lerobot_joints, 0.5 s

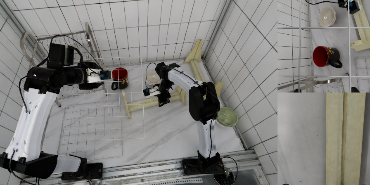R joints 21 124 102 -69 -17 -80, 368 -111 67, -13 25 -96, 98 20 -8, 79. L joints -15 81 105 -69 20 78, 318 161 370, 54 -51 -67, -78 1 -63, 52. Camera -100 0 864, 55 0 -83, -4 -100 -3
{"right_j1.pos": 21.2, "right_j2.pos": 124.4, "right_j3.pos": 101.9, "right_j4.pos": -69.2, "right_j5.pos": -16.8, "right_j6.pos": -80.0, "right_grip.pos": 86, "left_j1.pos": -15.3, "left_j2.pos": 81.4, "left_j3.pos": 105.0, "left_j4.pos": -69.4, "left_j5.pos": 20.1, "left_j6.pos": 78.2, "left_grip.pos": 57}

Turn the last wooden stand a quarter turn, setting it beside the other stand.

{"right_j1.pos": 21.7, "right_j2.pos": 123.7, "right_j3.pos": 101.4, "right_j4.pos": -63.6, "right_j5.pos": -18.6, "right_j6.pos": -79.7, "right_grip.pos": 86, "left_j1.pos": -15.3, "left_j2.pos": 81.4, "left_j3.pos": 105.0, "left_j4.pos": -69.4, "left_j5.pos": 20.1, "left_j6.pos": 78.2, "left_grip.pos": 13}
